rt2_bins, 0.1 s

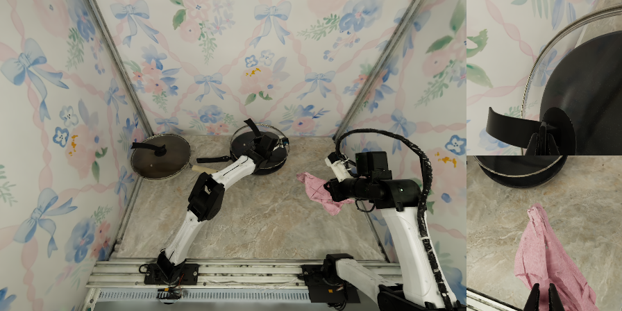R 232 -264 288, 53 19 -82, 34 -94 0, 8. L 544 -74 192, 91 -14 -40, -42 -31 -85, 7. Camera -118 78 882, 63 -1 -77, 1 -100 1

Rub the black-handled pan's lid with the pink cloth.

0 128 128 128 128 128 128 255 128 128 128 128 128 128 255
